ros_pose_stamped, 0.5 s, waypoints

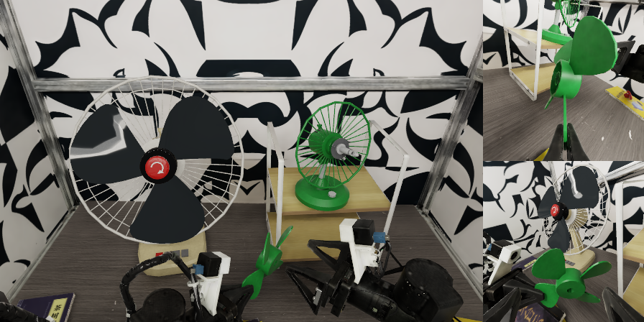R 334 -107 236, 59 80 5, 80 -57 -20, 87. L 325 -4 160, 68 -72 -11, -69 -69 24, 2. Camera -52 6 671, 85 0 -52, 0 -100 0
right_pose: {position: {x: 0.3338, y: -0.1070, z: 0.2361}, orientation: {x: -0.642, y: -0.248, z: -0.611, w: 0.391}}
right_gripper: {position: 0.0875}
left_pose: {position: {x: 0.3245, y: -0.0043, z: 0.1598}, orientation: {x: 0.716, y: -0.211, z: 0.575, w: 0.335}}
left_gripper: {position: 0.0025}

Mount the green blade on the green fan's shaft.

right_pose: {position: {x: 0.3376, y: -0.1049, z: 0.2367}, orientation: {x: -0.646, y: -0.240, z: -0.609, w: 0.393}}
left_pose: {position: {x: 0.3246, y: -0.0042, z: 0.2074}, orientation: {x: 0.662, y: -0.198, z: 0.627, w: 0.361}}
left_gripper: {position: 0.0000}
